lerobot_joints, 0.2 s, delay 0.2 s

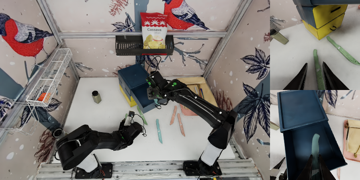R joints 45 102 104 -57 22 26, 364 -37 258, 62 11 -78, 18 -98 1, 17. L joints -56 85 26 14 -48 -21, 274 120 78, 88 3 -48, -10 -96 -24, 37. Camera -133 85 883, 64 -2 -77, -2 -100 1
{"right_j1.pos": 45.1, "right_j2.pos": 101.7, "right_j3.pos": 103.5, "right_j4.pos": -57.3, "right_j5.pos": 21.8, "right_j6.pos": 26.1, "right_grip.pos": 18, "left_j1.pos": -55.8, "left_j2.pos": 84.6, "left_j3.pos": 25.9, "left_j4.pos": 13.7, "left_j5.pos": -48.0, "left_j6.pos": -20.9, "left_grip.pos": 38}

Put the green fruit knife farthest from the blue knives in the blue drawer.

{"right_j1.pos": 45.1, "right_j2.pos": 101.7, "right_j3.pos": 103.5, "right_j4.pos": -57.3, "right_j5.pos": 21.8, "right_j6.pos": 26.1, "right_grip.pos": 0, "left_j1.pos": -54.9, "left_j2.pos": 87.0, "left_j3.pos": 29.8, "left_j4.pos": 0.7, "left_j5.pos": -43.1, "left_j6.pos": -40.6, "left_grip.pos": 39}
